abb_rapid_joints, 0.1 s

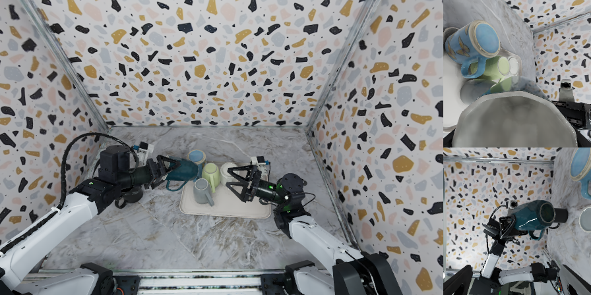R joints 13 69 25 49 -57 92, 268 -98 245, 35 94 3, 5 2 -100, 94. L joints -18 72 51 -11 34 -52, 317 101 222, 50 -75 -43, -3 -51 86, 84. Camera -59 -55 792, 64 -2 -77, -1 -100 2
T_ROB_R: MoveAbsJ [12.5,68.9,24.5,49.0,-56.9,92.5], vmax, fine, tool0;
T_ROB_R: g_MoveTo 93.9;
T_ROB_L: MoveAbsJ [-18.2,71.8,50.5,-11.0,34.3,-52.2], vmax, fine, tool0;
T_ROB_L: g_MoveTo 83.6;

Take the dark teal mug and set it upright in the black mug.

T_ROB_R: MoveAbsJ [13.2,68.4,23.1,45.8,-56.8,92.4], vmax, fine, tool0;
T_ROB_R: g_MoveTo 94.6;
T_ROB_L: MoveAbsJ [-15.5,70.9,58.8,-33.5,28.2,-38.0], vmax, fine, tool0;
T_ROB_L: g_MoveTo 42.5;
